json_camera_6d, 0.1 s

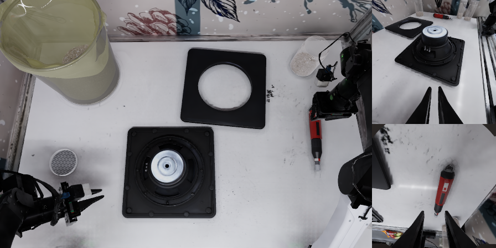R 395 -21 793, -5 43 90, 100 -2 7, 41. L -239 192 732, 81 -14 58, 37 87 -31, 14. Camera 848, -1 -31 -95
{"right": {"position": [0.395, -0.021, 0.793], "rotation": [-0.048, -0.901, 0.431, 0.998, -0.021, 0.066], "gripper": 0.041}, "left": {"position": [-0.239, 0.192, 0.732], "rotation": [0.459, -0.466, -0.756, 0.373, 0.874, -0.312], "gripper": 0.014}}

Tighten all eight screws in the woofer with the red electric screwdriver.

{"right": {"position": [0.407, -0.025, 0.802], "rotation": [0.042, -0.892, 0.450, 0.999, 0.026, -0.041], "gripper": 0.040}, "left": {"position": [-0.239, 0.192, 0.732], "rotation": [0.459, -0.466, -0.756, 0.373, 0.874, -0.312], "gripper": 0.014}}
